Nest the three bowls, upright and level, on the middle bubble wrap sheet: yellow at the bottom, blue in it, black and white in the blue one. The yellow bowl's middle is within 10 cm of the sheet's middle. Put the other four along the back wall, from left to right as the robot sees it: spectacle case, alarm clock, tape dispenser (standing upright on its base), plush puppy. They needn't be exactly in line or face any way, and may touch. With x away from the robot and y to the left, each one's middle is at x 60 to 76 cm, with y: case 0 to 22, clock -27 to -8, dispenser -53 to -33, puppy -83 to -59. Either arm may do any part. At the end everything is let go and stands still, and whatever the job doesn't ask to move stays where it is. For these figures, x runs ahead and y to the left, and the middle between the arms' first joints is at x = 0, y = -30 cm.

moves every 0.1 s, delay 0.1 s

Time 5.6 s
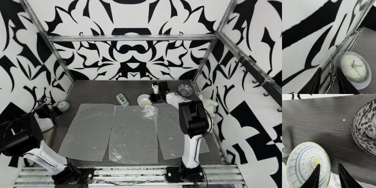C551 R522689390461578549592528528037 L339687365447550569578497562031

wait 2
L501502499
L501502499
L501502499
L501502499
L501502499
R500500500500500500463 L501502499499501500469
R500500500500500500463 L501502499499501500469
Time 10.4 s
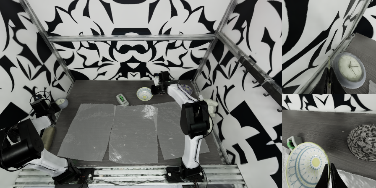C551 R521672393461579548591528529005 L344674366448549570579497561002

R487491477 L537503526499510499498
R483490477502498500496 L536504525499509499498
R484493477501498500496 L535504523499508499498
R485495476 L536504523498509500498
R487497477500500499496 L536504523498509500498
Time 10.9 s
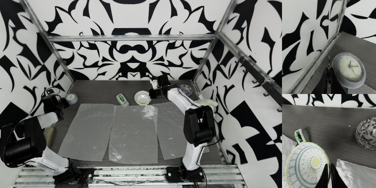C551 R516669383458578546590528534005 L359674377459549577587496549002

R488498477 L534504522498509500498
R488499477500501499496 L535505522498509500498
R488499477501501499496 L536507522497509500498
R488500478 L536507522497509500498
R488501478501501499496 L537507522497509500498
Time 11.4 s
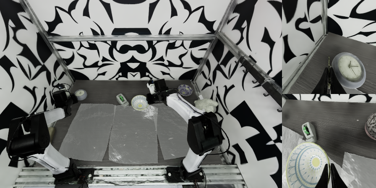C551 R511668371456578545588528537005 L373673387469548583593496537002

R488502479 L536506522497509500498
R489503480500501499496 L535507521497509500498
R489505480 L536507521496509500498
R488507480501501499496 L538508521496510500498
R489509480 L538508521496510500498
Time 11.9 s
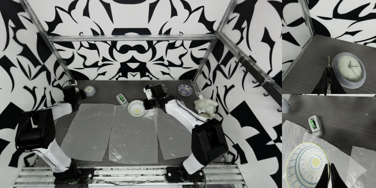C551 R506668361455578543587528540005 L387672398480547586597496525002

R489511480501501499496 L539508521496511501498
R489511482 L539509521496511501498
R489511484501502499496 L537509520496511501498
R490515486502502499496 L538509520496511501498
R491518488 L539509520496511502498
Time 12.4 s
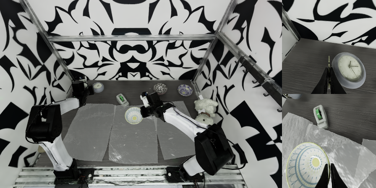C551 R501673351454578541586528543005 L402672408491547588599495512002

R493521490502502499496 L539509520496511502498
R494523496502503499496 L540509520496512502498
R495524501502503500496 L540510520496512502498
R496525505503504500496 L538510519496512502498
R497522506502504500496 L539511519495512502498
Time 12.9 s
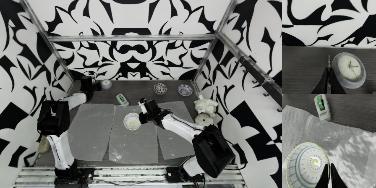C551 R499681345453578541585528544005 L417671419503546589600496499002

R497520506501503499496 L540511519495512502498
R497516506500503498496 L539511519495512502498
R498513506500503498496 L539518517495512502498
R499512504500503498496 L535523514495512502498
R500512503499503498496 L530528510495510502498
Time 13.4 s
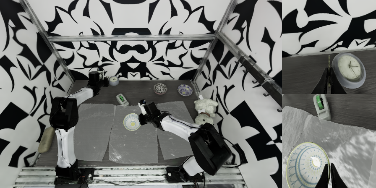C551 R498684346452576543585528545005 L431671429514546588599496486002

R500512502499503497496 L525527507495509502498
R500512502498503497496 L517526503495506502498
R500512502498503497496 L512522500496505502498
R501510502499502498496 L508519498497503502498
R501505502 L507518498498503502498
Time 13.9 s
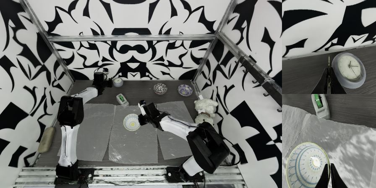C551 R498686346454578543586527543005 L437678432520548585598495479002

R500500502 L507518498498503502498
L507517499499503502498
L507517499499502502498
L507516499
L507513498
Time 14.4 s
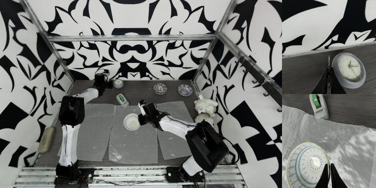C551 R498686347455577544587526542005 L437683433520550584598496479002

L507510498
L506508498
L505508498
L505509497
L504509498
L504509497
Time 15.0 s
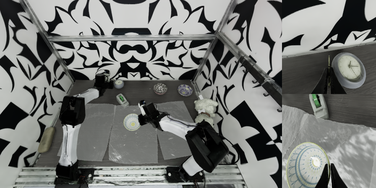C551 R498687346455578544587526542005 L438683433521549585598496478002

L502509497
L500507498
L499505498
L498504498
L498503499
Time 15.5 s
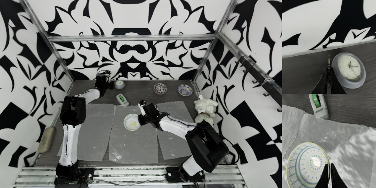C551 R498687346455578544587526542005 L439685432521550584597497477002

L498501499
L499499500
hold
R500500500499500500526 L499499500500500500528
R500500500499500500526 L499499500500500500528
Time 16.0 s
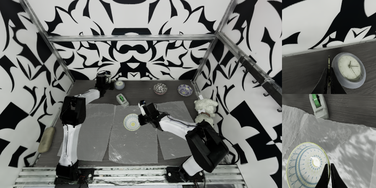C551 R498687346455577544587526542008 L439685432521550584597497477006

R500501500499500500519 L499500500500500500519
R501502499 L499503498
R502502499 L499504498
R502502499 L499504498
R505492498 L495492486
R509481496 L492479474
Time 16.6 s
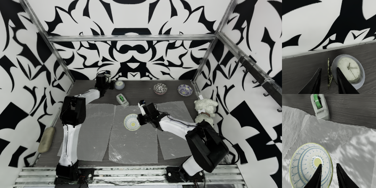C551 R498686346454577544586527543030 L439685432521549585597497477029

R515475501500502498500 L484474463498499500500
R519470506501502497500 L480461464502498500500
R522472510502503496500 L478460468504498500500
R526483513501503494500 L474471470504497501500
R528492513500504493500 L472482469502496501500
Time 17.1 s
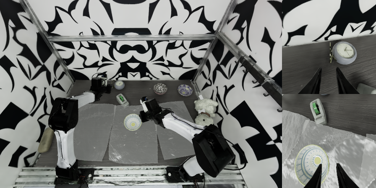C551 R502679349456578545588526540030 L434681417519554582598497479029

R529495516501504492500 L473488468501496501500
R528496518501504492507 L472487468502496501540
R528498520501504491507 L472483469503496502540
R529501520501505491500 L472481470504496502540
R530502520501505490500 L472482470503497502520
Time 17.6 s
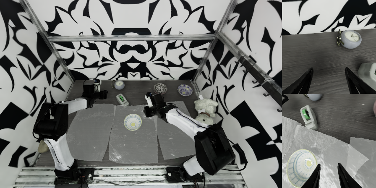C551 R511676356463579548591521535036 L423682403514558581599497485073

R530502520501505490500 L472484469503497502511
R529500521501505490500 L473486468502497502500
R530500522501505491500 L474488467502497502500
R531501521501505490500 L475488467502497502500
R530501520500505490500 L475489468502498502500
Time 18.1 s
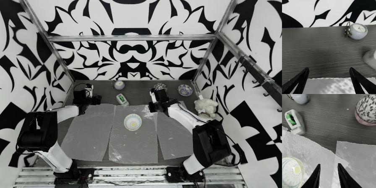C551 R520676364472581551595514529036 L411681389507559580600499491088

R530501520500505490500 L475490468501498501500
R530500521500505490500 L475491467501498501500
R531501520500506490500 L476493466500498501500
R531501519500506490500 L477495464499499502500
R531501519500506490500 L477497463499499502500
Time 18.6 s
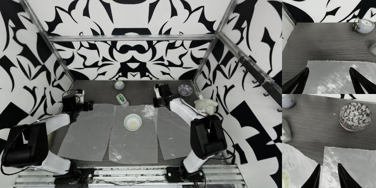C551 R529676373482582554597506523036 L400679375501559581600501498088

R531501519500505491500 L478499463498499501500
R532501520500506491500 L479501462497499501500
R532501519500506490500 L479501462497499501500
R531501519500506490500 L480502462497499501500
R531500519500506490500 L480503461496500501500
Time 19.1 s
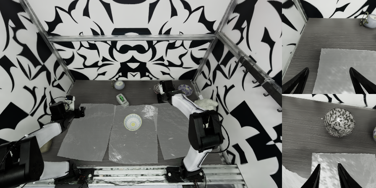C551 R539676382493583556599498515036 L387678360494560580600504505088

R532500519499506490500 L481504461496500501500
R532500519499506490500 L482504461496500500500
R532501518499506490500 L483505461496500500500
R532502517499506490500 L483505461495501500500
R532502517499506490500 L484506461495501500500
